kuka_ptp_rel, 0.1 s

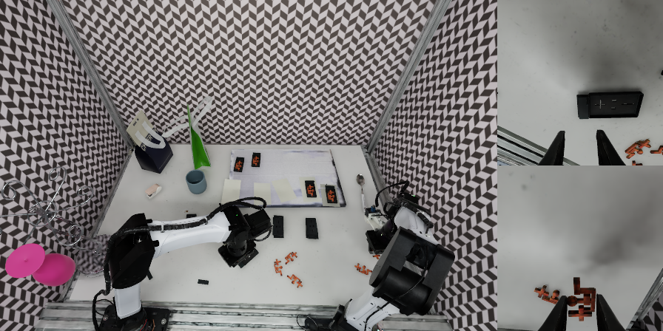R joints -32 95 62 -57 0 -42, 239 -449 53, -2 0 -100, 17 -98 -1, 25. L joints -59 110 82 -62 -1 -101, 185 6 60, -1 2 -100, 68 -74 -2, 32. Camera -102 -61 881, 64 5 -77, 6 -100 -2

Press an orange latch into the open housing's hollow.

R: PTP_REL {A1 2.77, A2 -1.33, A3 -1.24, A4 0.06, A5 0.14, A6 4.81}
R: GRIP(22.0)
L: PTP_REL {A1 0.79, A2 -0.56, A3 -0.63, A4 -0.03, A5 0.04, A6 3.92}
L: GRIP(64.8)
